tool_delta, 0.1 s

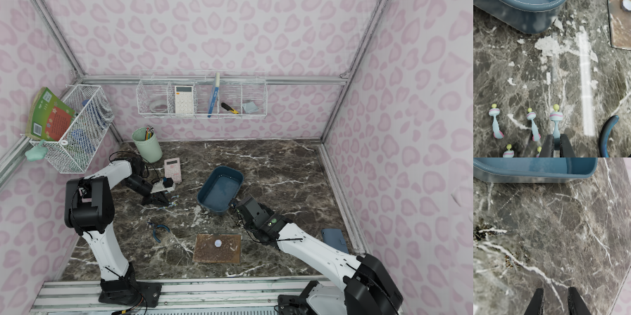R 78 754 363, 2 75 66, 53 -56 64, 23. L -296 815 436, 62 77 -15, 3 -21 -98, 8. Camera 877, 0 76 64, 100 0 0

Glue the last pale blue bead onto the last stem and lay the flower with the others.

R488507499535516521501 L435479473520483494492
